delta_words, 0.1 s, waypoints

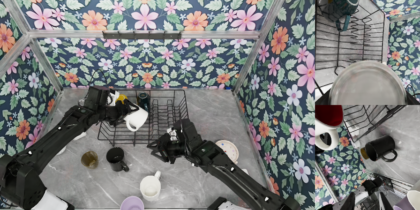R -18 681 328, -81 54 22, 44 81 -38, 34. L -113 659 489, 68 59 43, 63 -77 5, 84. Camera 900, 1 78 63, 100 -1 0

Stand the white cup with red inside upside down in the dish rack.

R right 11 down 45 near 25 tipnear 7 cw 2 tipright 17 open 1 L left 18 down 2 away 24 tipaway 2 ccw 2 tipleft 15 close 42
